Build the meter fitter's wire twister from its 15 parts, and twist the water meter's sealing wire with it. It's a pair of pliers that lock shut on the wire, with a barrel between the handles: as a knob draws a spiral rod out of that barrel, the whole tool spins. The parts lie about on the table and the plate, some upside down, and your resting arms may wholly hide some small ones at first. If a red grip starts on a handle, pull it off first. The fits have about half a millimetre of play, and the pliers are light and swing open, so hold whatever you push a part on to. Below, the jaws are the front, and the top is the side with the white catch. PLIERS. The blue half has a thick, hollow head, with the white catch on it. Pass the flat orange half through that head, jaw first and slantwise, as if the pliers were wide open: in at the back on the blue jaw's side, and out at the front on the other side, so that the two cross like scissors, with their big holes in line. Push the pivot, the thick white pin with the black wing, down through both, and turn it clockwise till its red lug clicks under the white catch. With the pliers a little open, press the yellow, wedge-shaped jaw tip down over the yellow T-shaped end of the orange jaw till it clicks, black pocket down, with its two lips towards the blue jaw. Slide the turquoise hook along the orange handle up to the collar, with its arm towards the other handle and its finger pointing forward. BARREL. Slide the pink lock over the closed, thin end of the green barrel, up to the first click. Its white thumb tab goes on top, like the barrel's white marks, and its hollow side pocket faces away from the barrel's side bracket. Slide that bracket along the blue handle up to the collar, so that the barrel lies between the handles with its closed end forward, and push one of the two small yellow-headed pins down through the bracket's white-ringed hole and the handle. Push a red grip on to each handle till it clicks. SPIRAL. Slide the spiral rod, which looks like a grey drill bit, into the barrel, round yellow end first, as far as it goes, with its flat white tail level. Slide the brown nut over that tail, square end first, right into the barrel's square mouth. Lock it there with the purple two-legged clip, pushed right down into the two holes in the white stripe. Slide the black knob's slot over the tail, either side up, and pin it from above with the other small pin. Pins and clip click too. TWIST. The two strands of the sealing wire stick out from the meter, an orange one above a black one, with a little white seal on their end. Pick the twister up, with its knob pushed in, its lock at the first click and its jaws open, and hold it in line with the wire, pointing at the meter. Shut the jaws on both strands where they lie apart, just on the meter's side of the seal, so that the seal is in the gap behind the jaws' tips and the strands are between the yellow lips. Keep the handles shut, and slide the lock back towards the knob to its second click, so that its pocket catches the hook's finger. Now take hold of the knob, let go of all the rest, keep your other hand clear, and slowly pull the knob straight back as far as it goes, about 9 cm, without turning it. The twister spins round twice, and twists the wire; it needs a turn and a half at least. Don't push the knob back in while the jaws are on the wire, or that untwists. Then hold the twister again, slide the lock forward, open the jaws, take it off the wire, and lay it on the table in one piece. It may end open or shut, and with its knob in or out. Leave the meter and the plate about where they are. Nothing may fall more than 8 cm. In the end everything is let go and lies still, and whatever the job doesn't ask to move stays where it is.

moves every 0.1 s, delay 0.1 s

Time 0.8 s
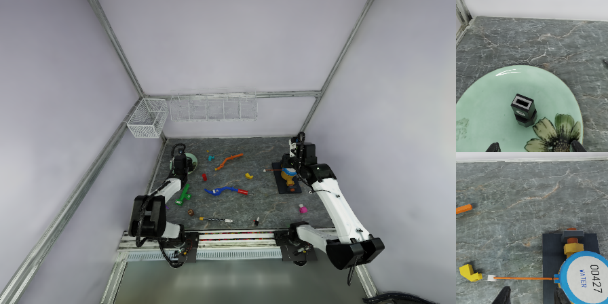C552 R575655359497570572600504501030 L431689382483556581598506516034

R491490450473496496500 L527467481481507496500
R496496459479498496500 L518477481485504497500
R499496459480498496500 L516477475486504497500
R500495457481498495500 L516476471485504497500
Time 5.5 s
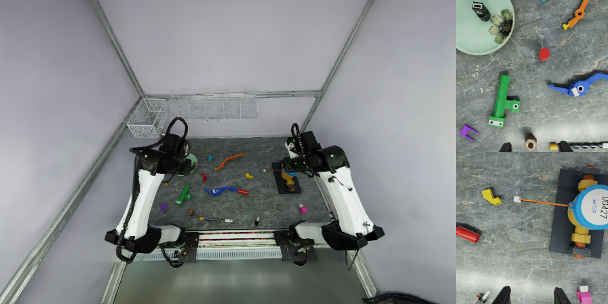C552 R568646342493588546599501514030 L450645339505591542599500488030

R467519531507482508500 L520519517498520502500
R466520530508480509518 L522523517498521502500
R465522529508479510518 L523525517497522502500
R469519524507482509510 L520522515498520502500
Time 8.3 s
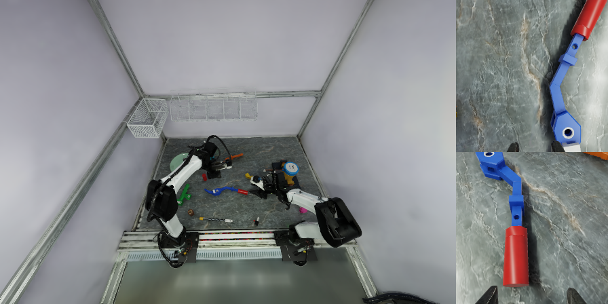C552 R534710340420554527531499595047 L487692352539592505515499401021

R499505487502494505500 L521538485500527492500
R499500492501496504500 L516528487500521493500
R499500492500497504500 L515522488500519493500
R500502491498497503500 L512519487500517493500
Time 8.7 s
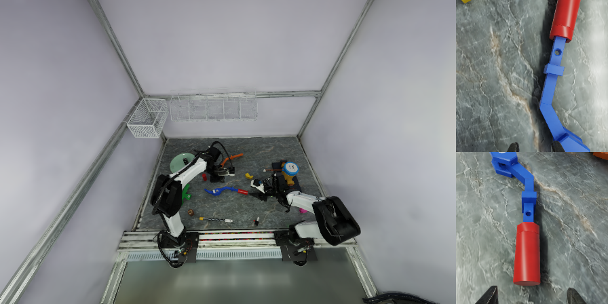C552 R534710339419552527529496596047 L492701350543590497494500400021

R501502490498497503500 L510521485498515494500
R501503490498497503500 L508522484497513495500
R501503491498498502500 L507518486497511495500
R500501495 L505516486496509496500
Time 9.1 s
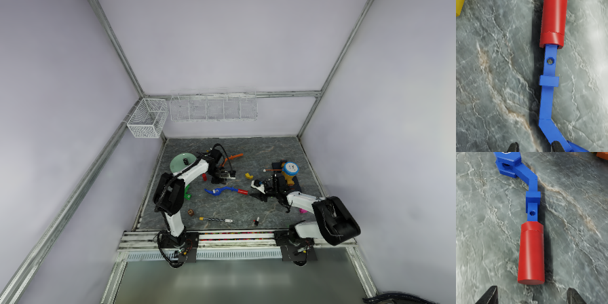C552 R534711337418551524527498596047 L495705349546589494482502402021

R499499498 L504515485496508497500
L503516484495507497500
L503517483494507498500
L502515484494506498500
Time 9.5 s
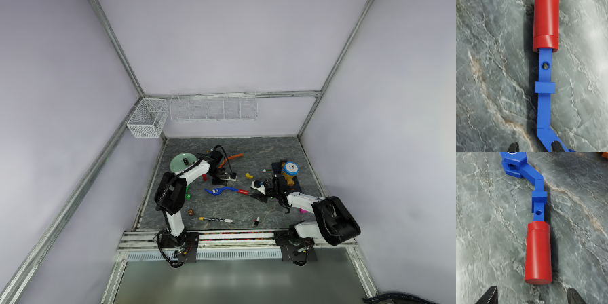C552 R534711336417550524527499596047 L496707348547588492477503403021

L501512485494505498500
L500510486494503498500
L500509486494503498500
L500509486494502498500
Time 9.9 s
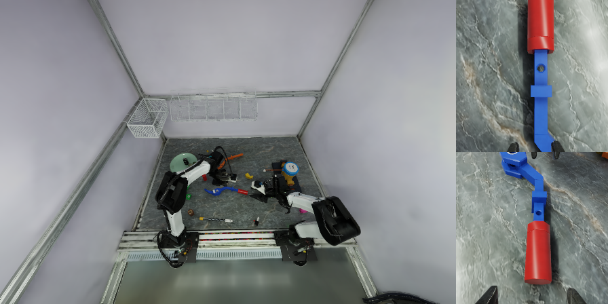C552 R534711336417550524527499596047 L496708348547588491475503403021

L499509487494502498500
L499508487494502499500
L499506490495502499500
L499504493497501499500
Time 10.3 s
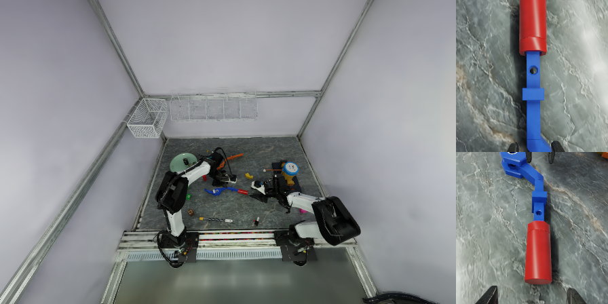C552 R534711336417550524527499596047 L496710346548587488474501403021

L499502494
L498501497
hold
hold
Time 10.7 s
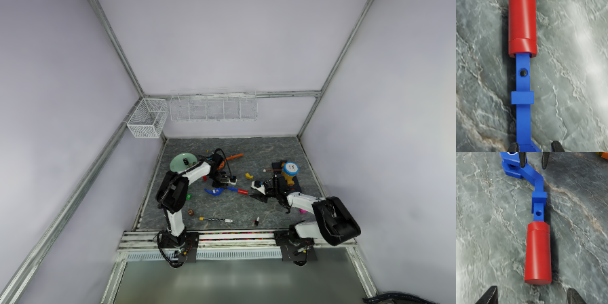C552 R534711336417550524527498596047 L496711344548586485473499404021

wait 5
R497503505501501501500 L504504504502500500500
R494505509503501502500 L508510507503500500500
R490513512503502502500 L511516507503499500500
R489518511 L513521506
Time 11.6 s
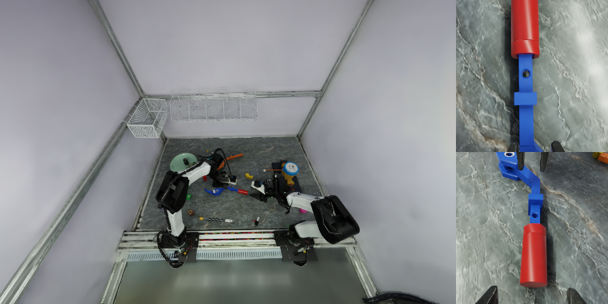C552 R533712338416549525527497596047 L497711345549586487473501404021

R488517510 L512522503
R492508510 L508516504
R492504509 L505512504
R492505506501501501500 L503510503
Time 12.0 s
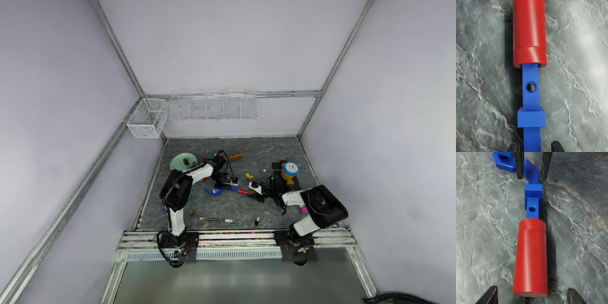C552 R531717340416548526528496596047 L500716345549586487473501404021

R491508504 L503511501501499502500
R492510503498501499500 L502511499
R494507504 L502510500
R494506504 L501509500500499503500
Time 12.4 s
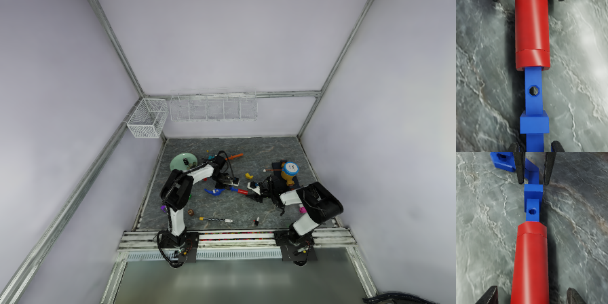C552 R529719339416549525527497596047 L501717345550586487473501404021

R493506503499501500500 L500508501500499503500
R494506503 L500508501500499503500
R495504503 L500507501
R497502504 L500507501
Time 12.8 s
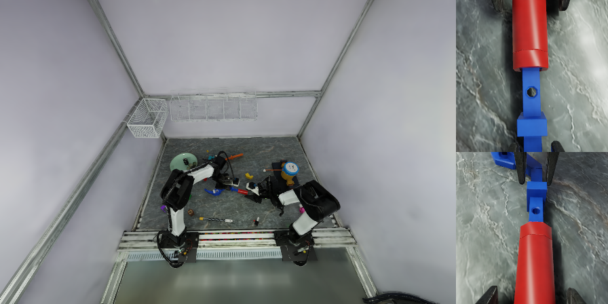C552 R527721339417549525527498596047 L501717345549586487473501404021

R497501504 L500506501
R497502503 L500504502
R498502503 L500502502
R498501503
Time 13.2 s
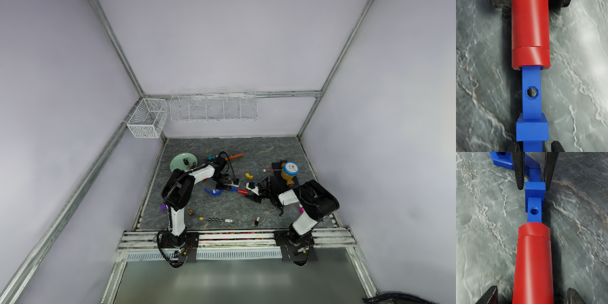C552 R527721339417549525528499596047 L501719345548587487473500404021

R498500503
R498498503
R498498503
R499498503
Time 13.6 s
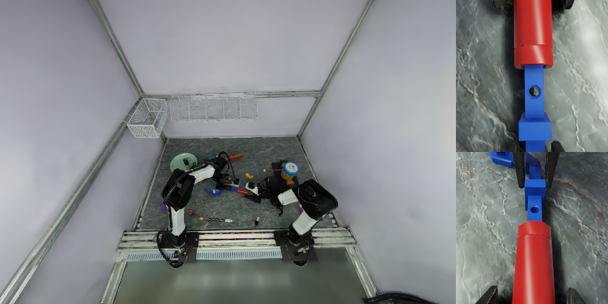C552 R527721340417549525528499596047 L501719345547587488474501404021

hold
hold
hold
hold
R501501499499499500460 L500499499500501500479
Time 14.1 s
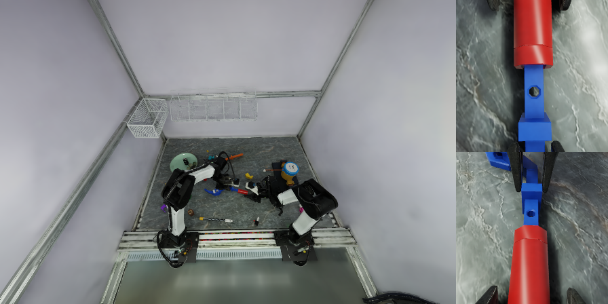C552 R527721340417549525528498596047 L501719345547587488474501404021

R501501499499499500460 L500499500500501500479
R500500499499499500472 L500499500500500500489
R500500499500499500476 L500499499500501500489
R500500499500499500476 L500499499500501500489
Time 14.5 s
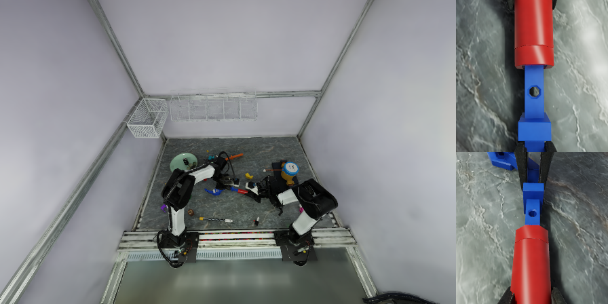C552 R527721340417549525528499596024 L501719345547587488474501403012

R500500500500499500476
hold
hold
hold
hold
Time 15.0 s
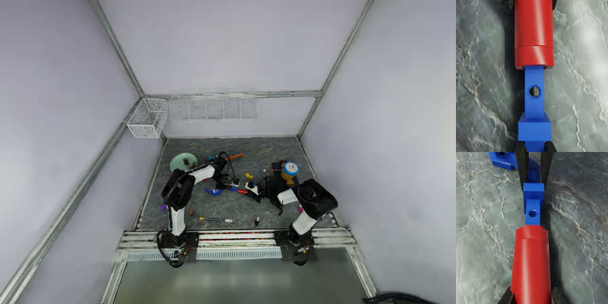C552 R526721340417549525528499596024 L501719345547587488474501403012

R501503498498500499490 L496501501500500501490
R503505497497501499490 L492503502501499503490
R507507495496501498490 L489505502501499505490
R511509492496502497490 L486506503501498506490
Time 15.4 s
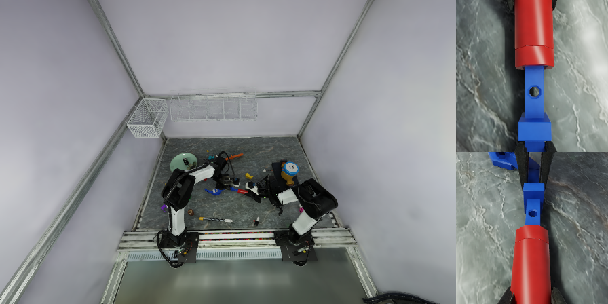C552 R526721340417550524528499596024 L501719345547587488474501403012

R513509490496501497490 L487506503500498506490
R514509488495501498490 L488505502500499506490
R515507488497501498490 L494503501500500503490
R516504488498500499490 L498501499500501501490
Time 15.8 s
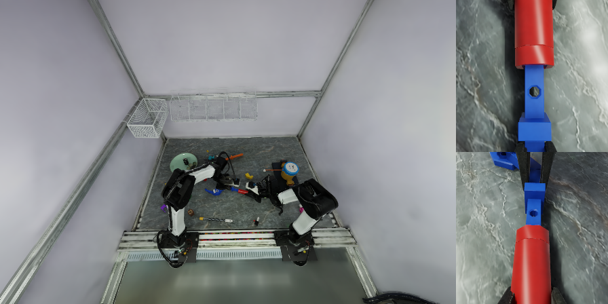C552 R527721340416549524527499596024 L501719345547587488474501404012

R519504487 L496501500
R520505487 L493502500
R521506486497500499490 L491502500
R521507484496500499490 L488503500
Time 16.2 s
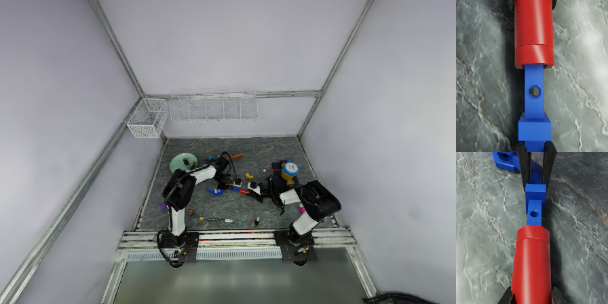C552 R530720340416548524526498596025 L504718345549586488473502404012

R522508483496501498490 L486503500499500503490
R522510482496501498490 L484504499499500504490
R523511482495501498490 L482505499499500505490
R524513481495501498490 L479506500498499506490
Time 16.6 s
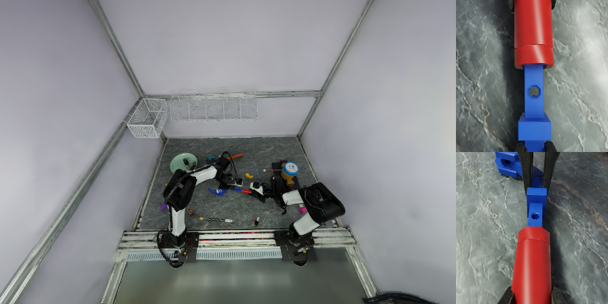C552 R533718339415546524526496597025 L507717345553584488472504404012

R524514480494501497490 L477506500498499507490
R525515479493501497490 L474508500498499508490
R525517479492502496490 L471509500498499509490
R524518478492502496490 L468510500498499510490
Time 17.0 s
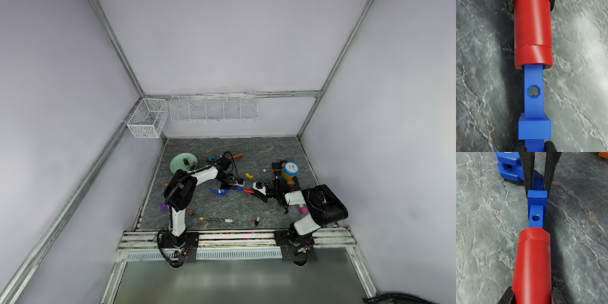C552 R536716339414544524524494597025 L511716344556582488472505404012

R523519478491502495490 L466511501498499511490
R523520481491503495490 L464512501498499511490
R523520484491504495490 L461513501498499512490
R521520486492504495490 L459513501498499513490
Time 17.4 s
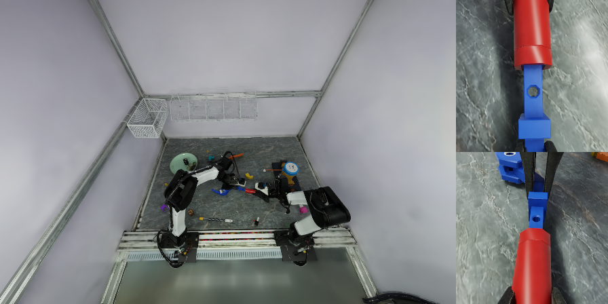C552 R538716339413543524524493597025 L512715344558581487472505404012

R520521486491504495490 L458514502498499513490
R519522485491505494490 L457514501498499514490
R518522485491505494490 L456515501498499514490
R518523484490505494490 L456515500498499514490
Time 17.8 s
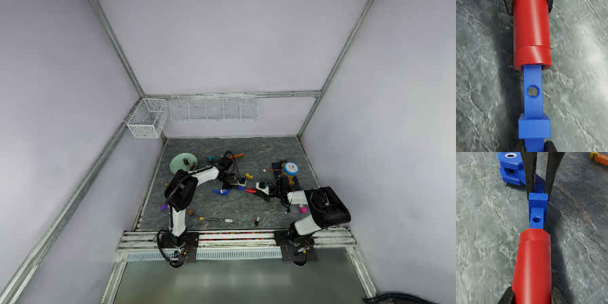C552 R539715339413542524523493597025 L513715344558580488472506404012

R518522484490505494490 L456515500498499514490
R518522485490505494490 L456515500498499514490
R518523484490505494490 L456516500498499514490
R518523484490505494490 L456516500498499514490
R517523485490505494490 L456516500498499514490
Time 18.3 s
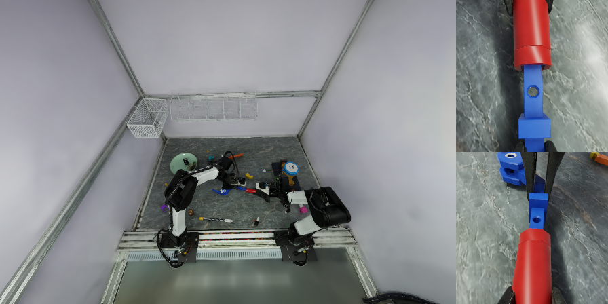C552 R539715339413542524523493597025 L513715344559580488472506404012

R517523485490505494490 L456516501498499514490
R517523484490505494490 L456516501498499514490
R517523484490505494490 L456516501498499514490
R517523485490506494490 L456516501498499514490
R500500500500500500490 L500500500500500500490
hold
L498501502
R501501499 L496501502
R501501499 L495501502
R498501502501501501490 L491502502500499502490
R494500505502501503490 L488504502500499504490
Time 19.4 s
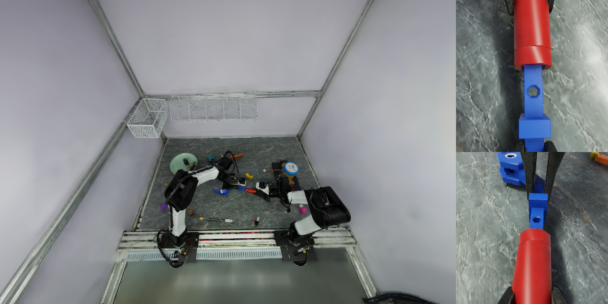C552 R539715339413542524523493597025 L513715345558580488472505404012

R487502506502501505490 L483506501500500506490
R482503507502501507490 L478507499499500507490
R479504506502501508490 L475508498498500508490
R479504505502502508490 L476507498499500507490
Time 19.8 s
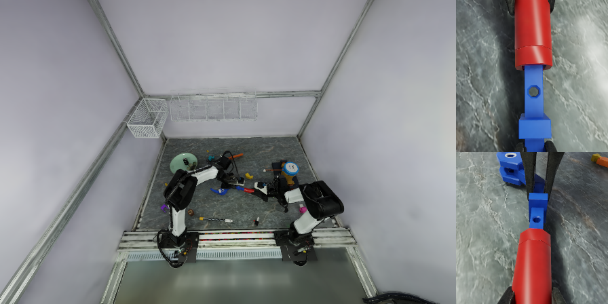C552 R534718341410538522522495597025 L508716346554583489474504404012

R486500504503502506490 L482505497499501505490
R488499503503502505490 L484504497499501504490
R489499503503502504490 L485504497500501504490
R488500502503502504490 L485504497499500504490
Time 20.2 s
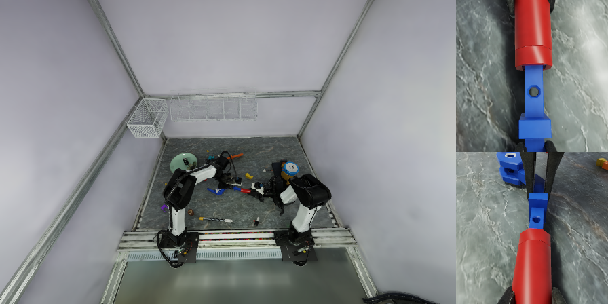C552 R530721341409534522522497597025 L504718346550586488474502403012

R490499501502502504490 L487504496499501504490
R492499501502501503490 L489503496500500503490
R493500500501501503490 L490502497
R492503498 L488503497499500503490
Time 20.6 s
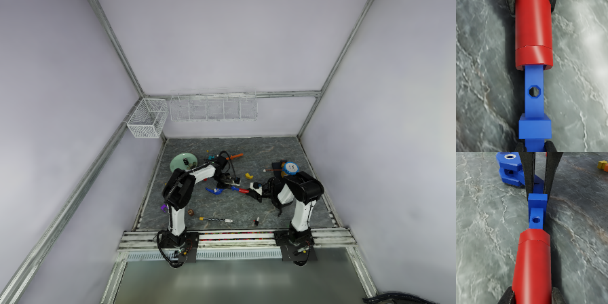C552 R528721341408531522523499597025 L502718347549587489474502403012

R492504498 L488503496499500503490
R494505496 L490503495499500503490
R496507495501499498490 L492503495
R497507495502499498490 L492503495500500503490
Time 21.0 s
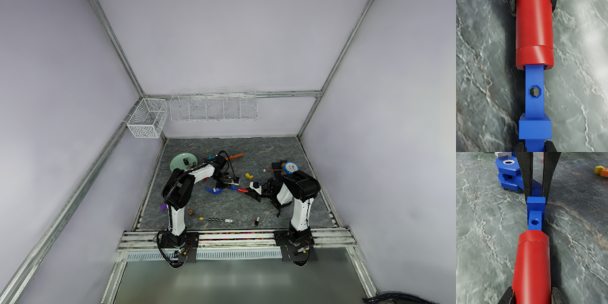C552 R527721342407529523524500597024 L501718347549586488475501403012

R497507494502499497490 L493503495500500503490
R497507495502499497490 L493503495500500503490
R497507495501499497490 L493503495500500503490
R497507495501499497490 L493503495499500503490
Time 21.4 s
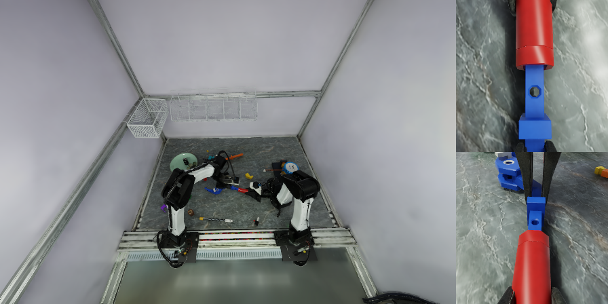C552 R527721342407529523523499597024 L501718347549586489476502403012

R498507495 L494503496499501503490
R498508495 L495503496499501503490
R498508495 L495504496499501503490
R499507495 L495504496499501503490
R499507495 L495503496
R499507495 L496503496
R499507495 L496503496
R499507495 L496503496
R499507496 L497503497
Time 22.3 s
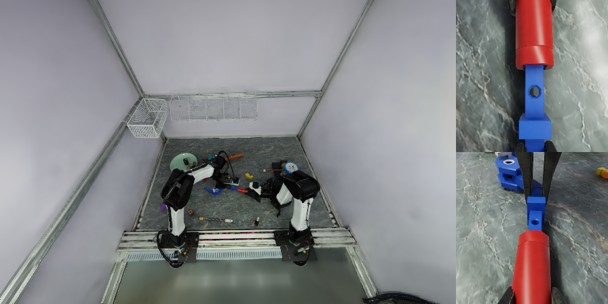C552 R526721342407529522523499597024 L500718347549587489475502403012

R500507496 L497503497
R500507496 L497503497
R500507496 L497503497
R500507496 L498503497
R500507496 L498503497
R500507496 L498503497
R500507496 L498502497
R500507496 L498502497
R500507496 L498502498
R500507496 L498502498
R500507496 L498502498
R501507496 L499502498
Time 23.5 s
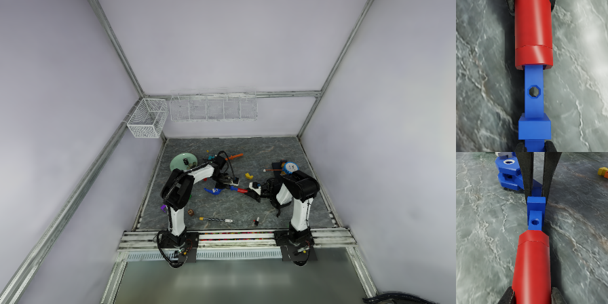C552 R526721341407529522523500597024 L500718346548587489475501403012

R501507497 L499502498
R501507497 L499502498
R501507497 L499502499
R501507497 L499502499
R501507497 L499502499
R501507497 L499502499
R501507497 L499502499
R501507497 L499502499
R501507497 L499502499
R504506496499502498490 L494504500500499503490
R508505494497504499490 L489506501500498506490
R510506493497504498490 L485508501500498507490
R512508492497503498490 L482509503500497509490
R513508491497502498490 L483509504500497508490
R514508491497502498490 L484508503500497508490
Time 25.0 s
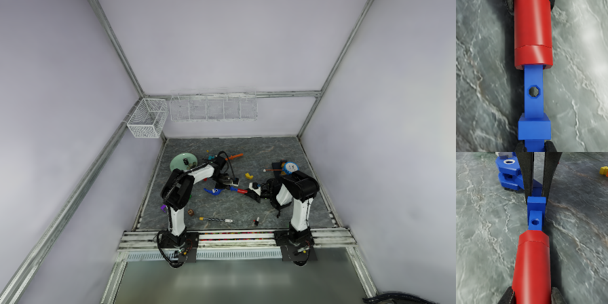C552 R526721340407529522523500597024 L500718346547587488474500403012

R517506490498501498490 L491506502500498505490
R519505490499500499490 L496503501500499502490
R521505489 L495504502
R523505490 L492504504500498503490
R524506489 L490504504500498503490
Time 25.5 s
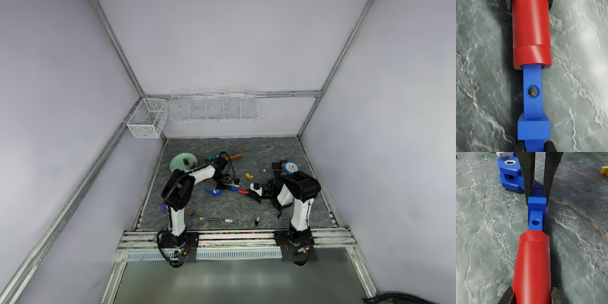C552 R528721339407529521522500597024 L502718344548587487473501404012

R525506488 L488504505500498503490
R525506488 L486503506500498503490
R525506488 L484503506500498503490
R526506488 L482502507500497503490
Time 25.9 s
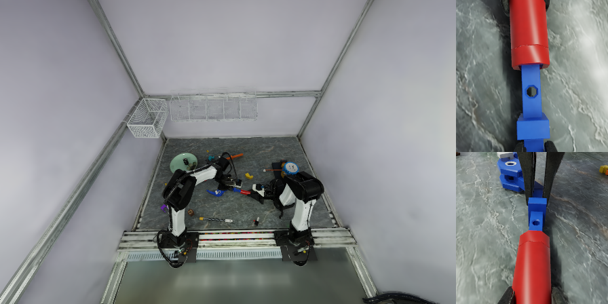C552 R531721339407529521521498598025 L505718343549586487471502404013

R526506487497501499490 L480502508500497503490
R527506486496501500490 L478502508499497504490
R527508485495502500490 L475502508499496504490
R526509485495502500490 L472503508498496506490
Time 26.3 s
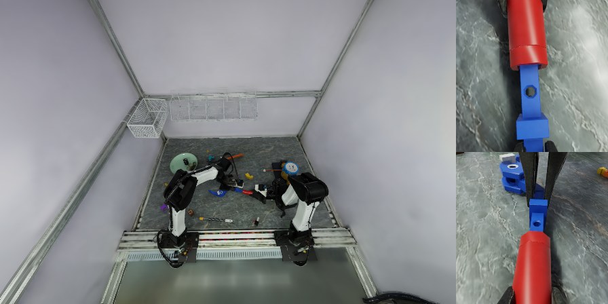C552 R534720338406528520520495598025 L508718343552584487470503405013

R526509485494503499490 L469503509499495507490
R525510486493504499490 L466504509498495507490
R525510488493505499490 L464504511499494508490
R524511491493505499490 L461505511498494509490
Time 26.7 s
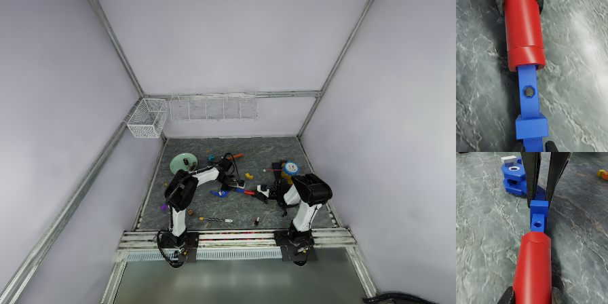C552 R537719338406527519518493598025 L511717342554583486469504405014

R524512492492506499490 L460506512498494510490
R522512492491506499490 L458506512498493510490
R521513492491507499490 L458506512498493511490
R520512492491507499490 L457507512499493511490
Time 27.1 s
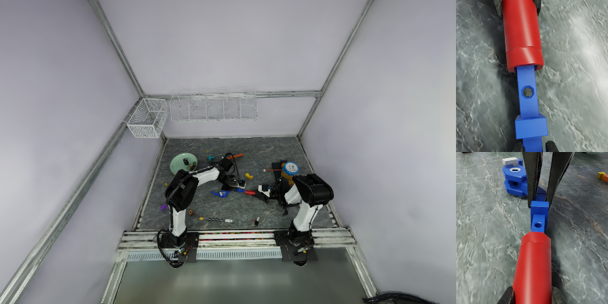C552 R538719338405526518517492598025 L512717342555582485468505405014

R520512492491507499490 L456507512499493511490
R520513492491507499490 L456507512499493511490
R520512492491507499490 L456507512498493511490
R519512492491507499490 L456507512498493511490
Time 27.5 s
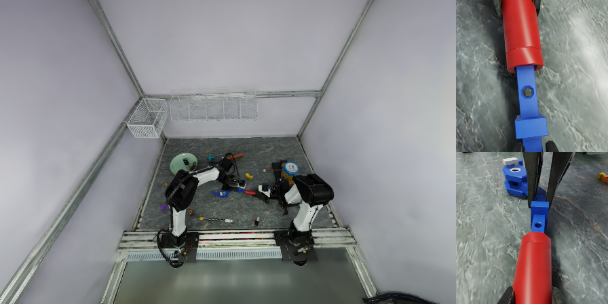C552 R538719338405526518517491598025 L512717342555582485468505405014

R519513492490508498490 L456507512498493511490
R519512492490508498490 L455507512499493512490
R519512492490508498490 L455507512499493512490
R519512493491508498490 L455507512498493512490
R519513493491508499490 L455507513499493512490
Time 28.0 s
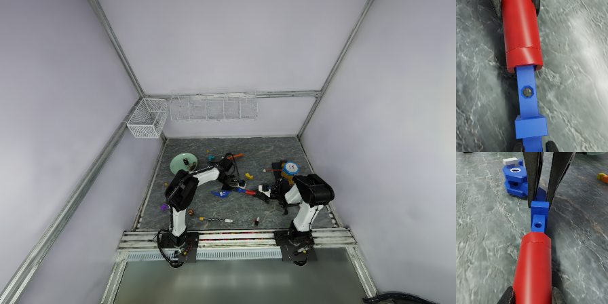C552 R538719338405526518517491598025 L512717342555582485468505405014

R519513492490508499490 L455507513499493512490
R500500500500500500490 L500500500500500500490
hold
R498500497 L498500502
R498500498 L498500502
R499500498 L498500503
L500499504
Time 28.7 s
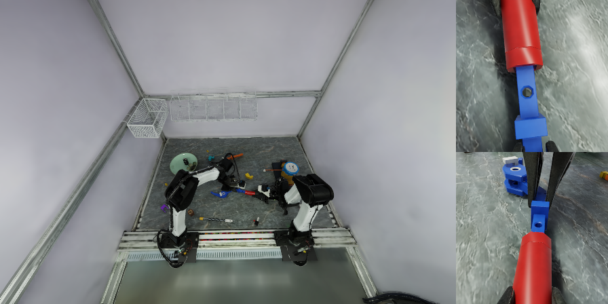C552 R537719337405527517516493598025 L511717341554583485468503405014

R502498499 L501498505
R502498500 L501498504
R499497502503501501490 L497499505501499499490
R496497505504501502490 L493500506501499500490
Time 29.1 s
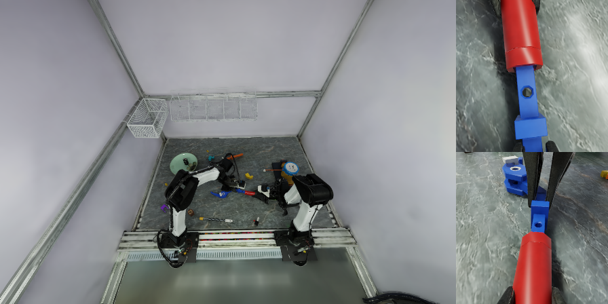C552 R537719337405527518516494598025 L511717341553583484468503405014

R490498508504500504490 L486501508501497502490
R486498511504499505490 L480502509500496504490
R484499512504499505490 L476503511500495505490
R484502513505499504490 L474504510500495506490
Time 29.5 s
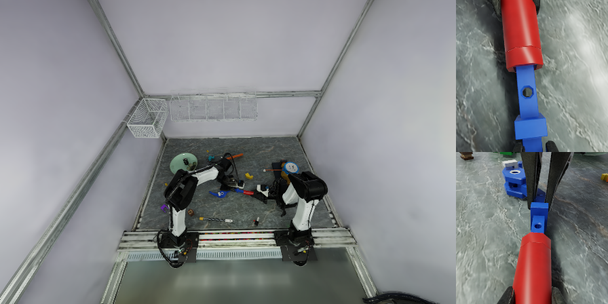C552 R534720338404523516516498599025 L507717342553584484469502405014

R500500500500500500490 L500500500500500500490
R500500500 L500500500
R508500497 L502500500
R507500496
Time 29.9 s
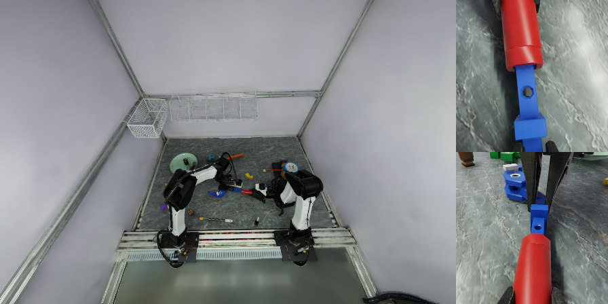C552 R532719339404522515515498599025 L506717343552584484470501405014

R506500496
R506500496
R506500497 L501500502
R506499497 L501500502
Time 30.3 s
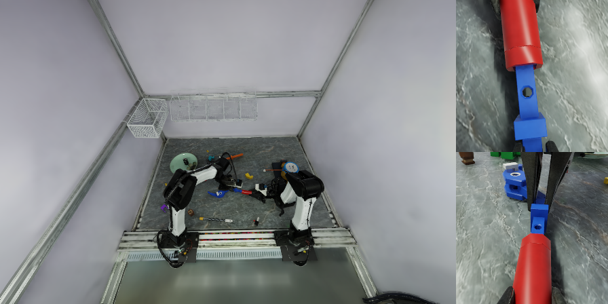C552 R533720339404523515515498599025 L506718342552584484469500405014

R508501493499502500490 L494503503501499503490
R510503490497504500490 L488506504501497506490
R512503490497504500490 L483508504500497508490
R514504492497504500490 L478511505500496510490
R514503494497503500490 L478510507500495510490
R515502494 L478510507500495509490
